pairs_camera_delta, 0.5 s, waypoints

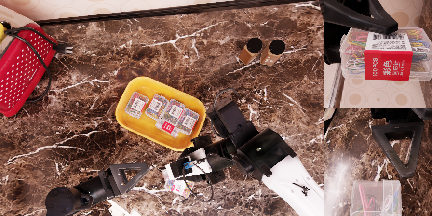R 40 143 732, -73 40 55, -32 -92 23, 25. L -44 140 734, 92 -39 9, 0 22 98, 83. Camera 951, -1 -22 -98

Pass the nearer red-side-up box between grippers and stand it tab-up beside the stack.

R: position x=+65 y=+30 z=+4 rotation rx=+0.7 ry=+2.0 rz=+7.3 grip=-11 | L: position x=-31 y=+21 z=+0 rotation rx=-1.2 ry=+0.5 rz=+1.9 grip=+1
